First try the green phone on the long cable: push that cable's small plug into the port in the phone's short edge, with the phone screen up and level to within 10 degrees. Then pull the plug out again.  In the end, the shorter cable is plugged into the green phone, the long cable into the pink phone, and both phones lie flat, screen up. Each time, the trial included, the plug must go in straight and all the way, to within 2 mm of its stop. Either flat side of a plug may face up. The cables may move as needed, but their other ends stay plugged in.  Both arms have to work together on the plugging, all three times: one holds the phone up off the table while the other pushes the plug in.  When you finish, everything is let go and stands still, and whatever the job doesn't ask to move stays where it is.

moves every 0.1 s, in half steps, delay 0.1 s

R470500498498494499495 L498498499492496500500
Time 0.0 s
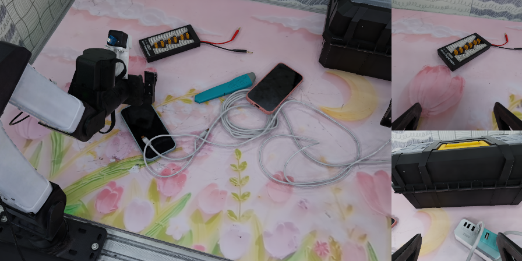C558 R607650356524531592596506473088 L464666386526549583596491475088

R440498493495488497495 L495498497481490499500
R414498490493484498500 L495494497475486498500
R412492488493484496494 L492486502472482497500
R416494487491486496494 L489494499468482498500
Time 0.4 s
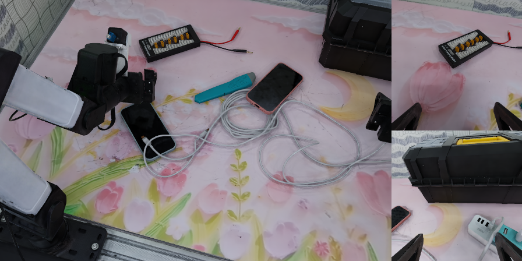C558 R596650356516532593598505481082 L464665386524555580597488479088

R422500486488488495500 L485506492465480501500
R421504484488488495494 L484508488463480502500
R424506485488490495494 L484506486463480502500
R424504485488490495500 L484500488465480501500
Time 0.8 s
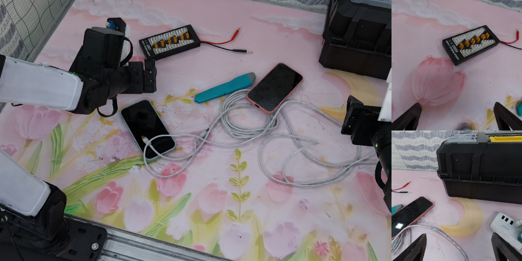C558 R581649354506536593600502492074 L464664386519566573598484489088

R424498487489490497495 L484498488465480501500
R425490491491490496495 L484496486465480501500
R424482495495492497500 L481500484464480504500
R423480498495492497494 L483506482462480504500
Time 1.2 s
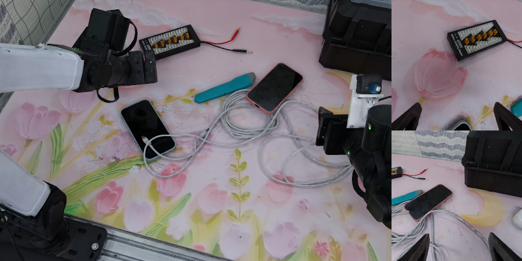C558 R566652351497543590600499503068 L464662386515575564598481499088

R423480498495492497494 L480510480460480505500
R425482499495492497500 L480512479459480503500
R423486498493490498494 L478510479459480503500
R420492496491490498494 L480508479461480502500
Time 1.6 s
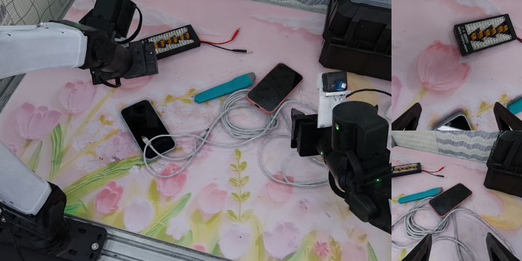C558 R552650350490545589599498513062 L463661386511584553598482509088

R420492496491490498500 L482508478461480502500
R418492497491490498494 L481506476461482500500
R418492497493490496494 L481506476459480501500
R418494497493490496500 L481504476459480501500
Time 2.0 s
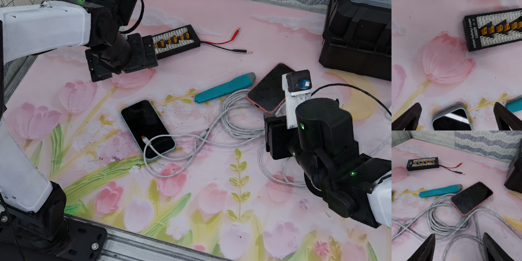C558 R537650348482550585597497523053 L462661386507591540596483520088

R418496495493490496495 L483504476459482501500
R418500495491490498495 L482504472459482501500
R420502496491490498500 L482504472459482501500
R418506497493488498495 L482502470457482501500
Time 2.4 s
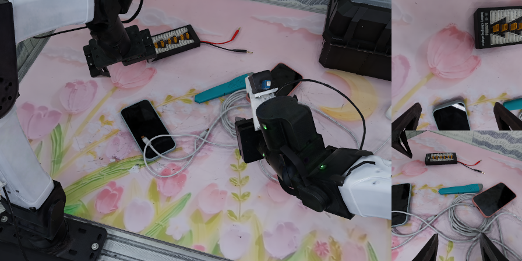C558 R521651346474555580594497533048 L461660386506597525594486531088

R416510496493488498495 L483500469457482501500
R416512496493488498500 L483500469457482501500
R416514496493488498500 L482500465457482501500
R414516496494488500500 L482500463455480502500
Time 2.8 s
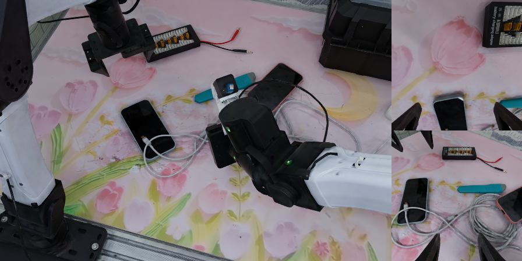C558 R508654345469559575591496541043 L460659386506599511591490540088

R414520496494488500500 L482498463455480504500
R414524494492486500493 L484498465464486504500
R413526492492484500493 L484500465474492503500
R417524491492484500500 L486500464480494503500
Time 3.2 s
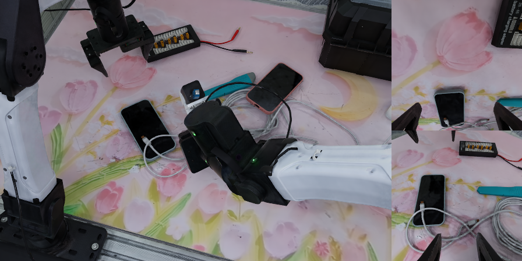C558 R497659344465562571588496547038 L460659385506600500588494547088

R436516492494488502500 L486500473485496504500
R445514494494490502500 L487500476486496504500
R451512495496492501500 L488500478486496504500
R449512497496492501500 L489500482488498503500
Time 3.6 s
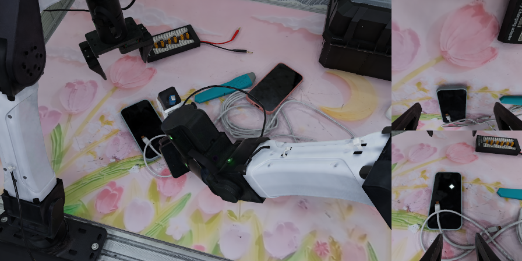C558 R488663343461564566585497553037 L459659383506600496588496548088

R455510493496492501500 L493500489492498502500
R462508496496494501500 L497500495
R468506496496496501500
R468506498496496501500
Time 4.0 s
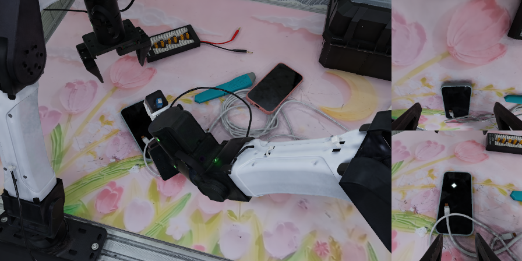C558 R482665342459565564583498556037 L458659381505600492587499549088

R470506496
R470506496498496501500
R472506495498496501500
R476504496
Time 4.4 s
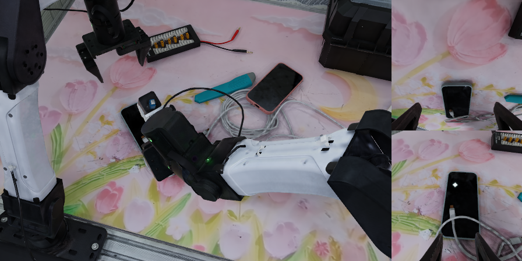C558 R479666342458566563582498557037 L458659381505600492587499549088

R483500498
R485498500
R487498499
R485496500
R487496499
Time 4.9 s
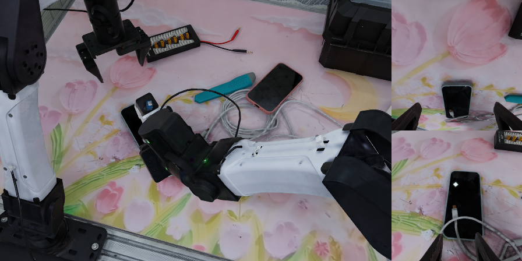C558 R478666342458566562582498557037 L458659381505600492587499549088

R489498499
R493502498
R498504499
hold
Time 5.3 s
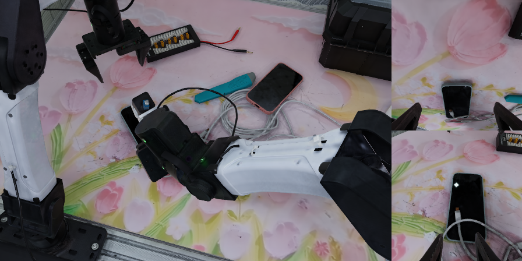C558 R477666342457566562582498558037 L458659381505600492587499549088

hold
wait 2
R509526502500488500500
R516550504500478500500
R518554504500478500500
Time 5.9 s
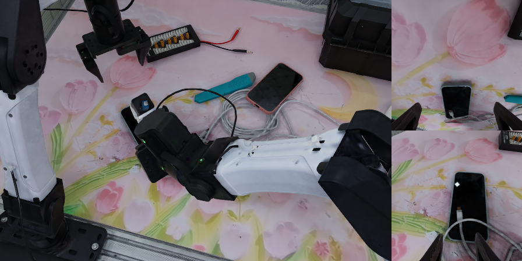C558 R476668341454566559579500561037 L458659382505600492587499549088

R518554506501486498493
R505538505502490501493
R492520510505494503500
R488516516504496501500
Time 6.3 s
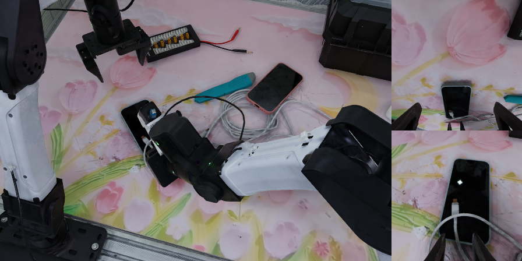C558 R478675342452567556576500565030 L458659382505600493587499549088

R486510524
R482500532
R488500526
R495502520
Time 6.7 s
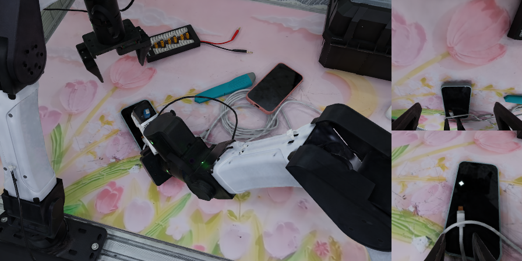C558 R475677344451567556576500565030 L458659382505600493587499549088

R497504519
R496504522
R497506521
R499508519
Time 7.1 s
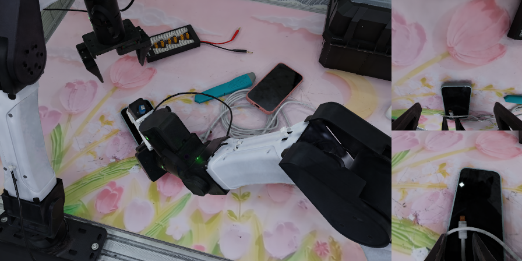C558 R472676346451566557575500566030 L458659382505600493587499549088

R502508516
R505508511
R508506508
R508506508
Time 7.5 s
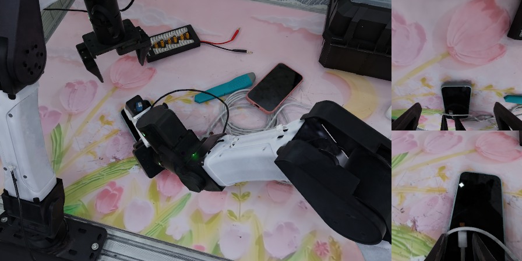C558 R471677348451566557576500565030 L458659382505600493587499549088

R508506508
R508506506
R505504505
hold
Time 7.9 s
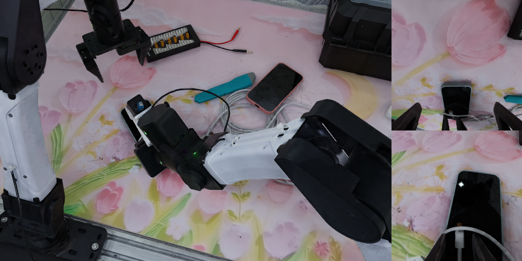C558 R472677348451566557575499566030 L458659382505600493587499549088

hold
hold
R500504500500500500491
R500506500500500500491
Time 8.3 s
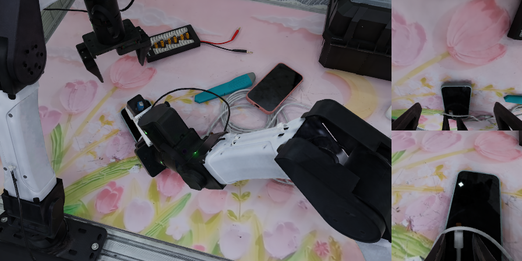C558 R472677348451566556575499566028 L458659382505600493587499549088

R500506500500500500475
R502506501500502500479
R502506501500502500492
R502506501500502500492
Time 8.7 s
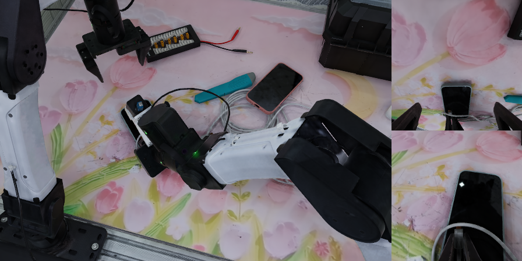C558 R472677348450566556574500567009 L458659382505600493587499549088

R502506501500502500492
R509500494
R512494484
R521492470 L516506473
R530490457 L532510448
R538488450 L542512427
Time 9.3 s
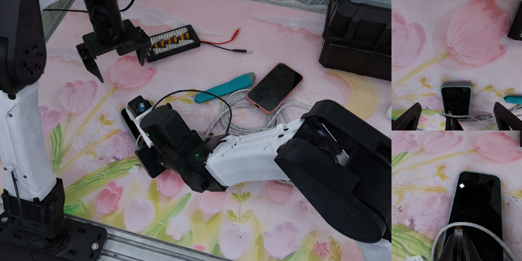C558 R473677348450565557575500567009 L458660380505600492587500549088

R540486448497506495492 L550500424
R535482451497510497492 L546492440508496498500
R530480457498512499492 L537492451508494498500
R528478464498512501492 L530496457506494498500
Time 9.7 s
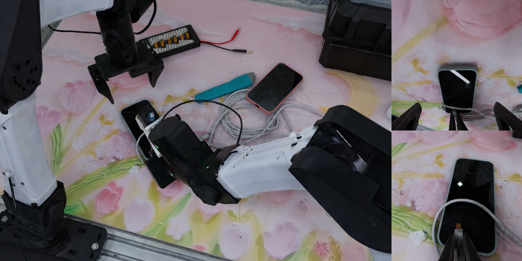C558 R478677342453566558577499564009 L465663369504599490588502548088

R521476472500510500492 L523498463506494498500
R524474475501512502492 L514494476506496498500
R522472475501514502492 L507492486506496498500
R523470477501516502492 L502490493
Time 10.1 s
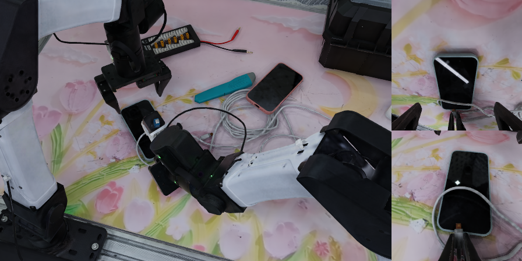C558 R481677339456567560580498561009 L468663364504599490587501550088

R520466480501516504492 L502490491
R518462483502516506492 L500490492
R518460483503516505492 L500490492
R516460483503514505492 L500492492
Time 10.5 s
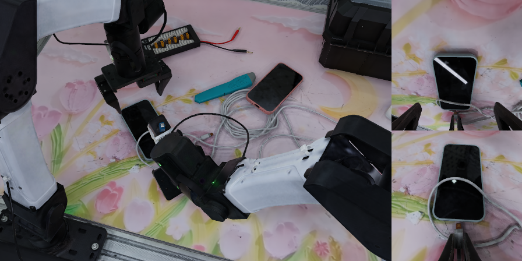C558 R484677337461568562583497555009 L469663364504600492586501551088

R513464486503510505492 L500496494
R510466489503508505492
R506468492503506505492
R504468491503504505492
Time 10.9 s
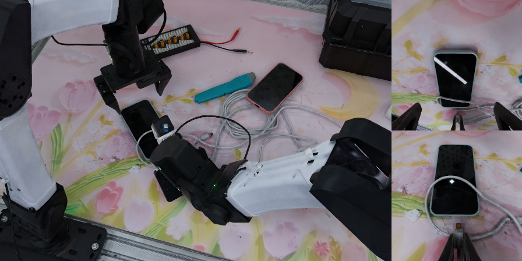C558 R486676336464568564586497551009 L469662363505600493586500551088

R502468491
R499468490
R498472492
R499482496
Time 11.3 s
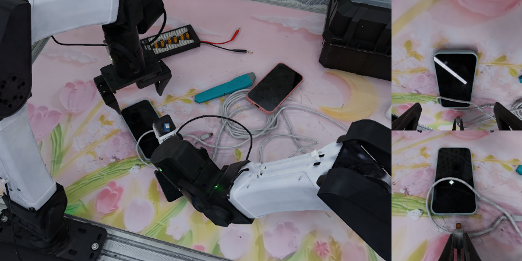C558 R486673336463566565586498550000 L469662363505600493586500551088

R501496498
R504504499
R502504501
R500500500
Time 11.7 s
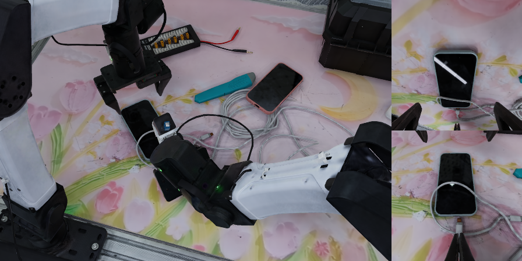C558 R486672335463566566587498550000 L469662363505600493586500551088

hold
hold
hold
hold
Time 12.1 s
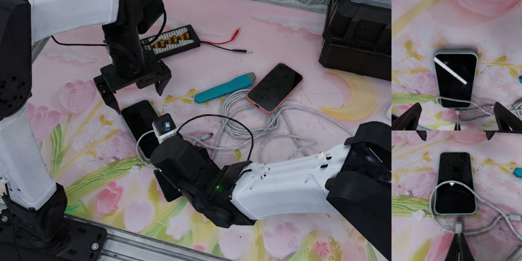C558 R486672335464566565587498550000 L469662363505600493586500551088

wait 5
R497504505501502502514
R494510508501504502513
R493514512501506502523
R491520513501506502513
R489528513500504500507
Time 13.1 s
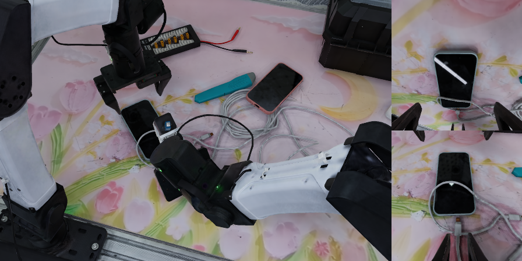C558 R486672336464566566587499548025 L469662363505600493586500551088

R491532513
R490528511
R491526513
R491524513
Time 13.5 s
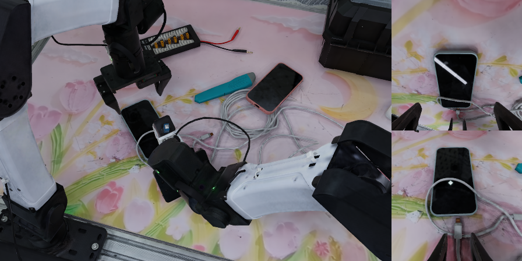C558 R486675336466567566588498548025 L469662363505600493586500551088

R491526513
R493522512
R493516512
R495512512
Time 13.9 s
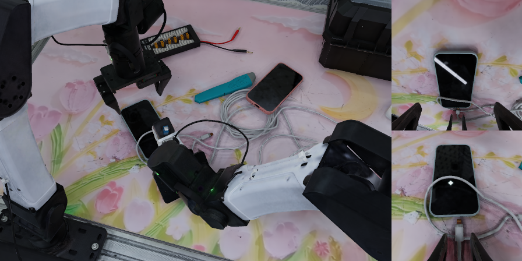C558 R485677336465567566588498548025 L469662363505600493586500551088

R495512512
R494514510
R494514510
R496512507
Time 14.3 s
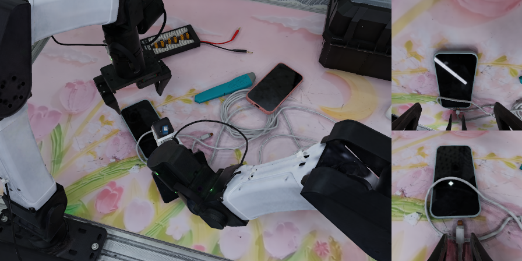C558 R485677337465566566588498548025 L469662363505600493586500551088

R500506506
R499500504
hold
hold
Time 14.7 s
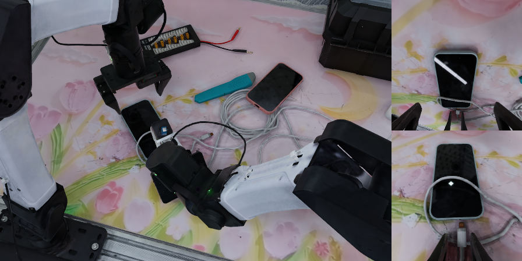C558 R484678337465566566588498548025 L469662363505600493586500551088

hold
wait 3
R502504499500500500495
R504506501500500500495
R504506501
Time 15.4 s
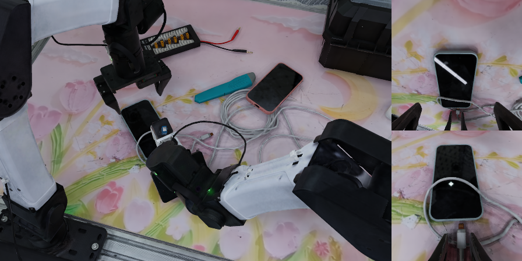C558 R484679337465566567588499548021 L469662363505600493586500551088

R504506499
R503504497
R503506495
R503506497
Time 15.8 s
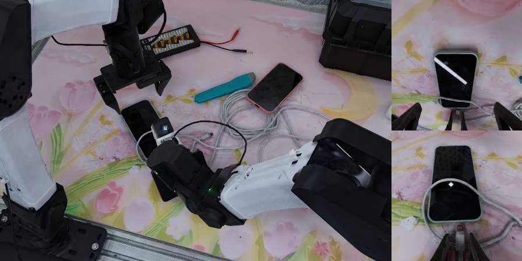C558 R484679338465565567588499547021 L469662363505600493586500551088

R505506495
R505506495
R505506495
R505506495
R503504497
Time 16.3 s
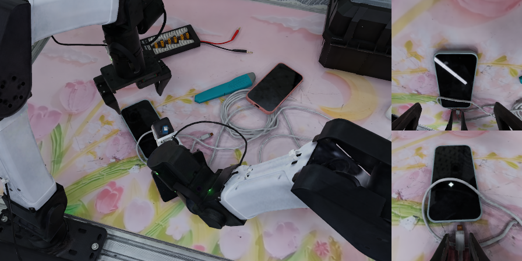C558 R484679338465565567588499547021 L469662363505600493586500551088

hold
hold
R501502498498500501479
R501502498498500499479
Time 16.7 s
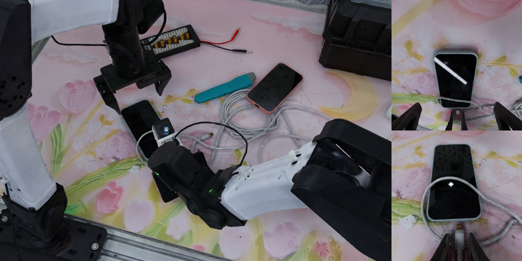C558 R485679338465565567588499547015 L469662363505600493586500551088

R501502498498500499492
R501502498499500498492
R501502498499500498492
R503490495
R505478495
R506460490499496498492
R505444486499492498492
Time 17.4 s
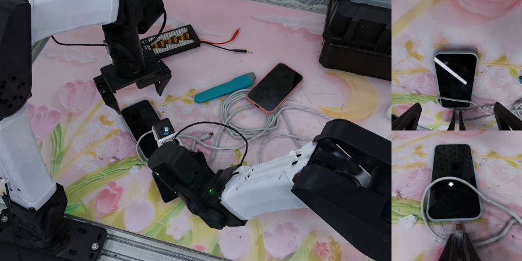C558 R485679337465566567588498548009 L469662363505600493586500551088

R501446489501494502492
R497454495503494503492
R495472497
R495480497
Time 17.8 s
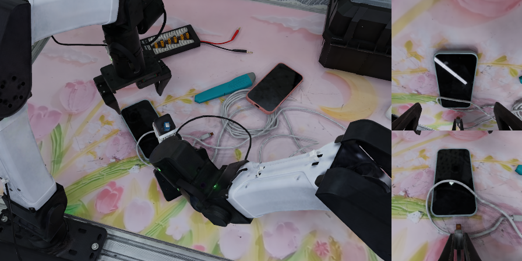C558 R486675336465567565587498549009 L469662363505600493586500551088

R494478500
R494476502
R492476502503498505492
R494480502
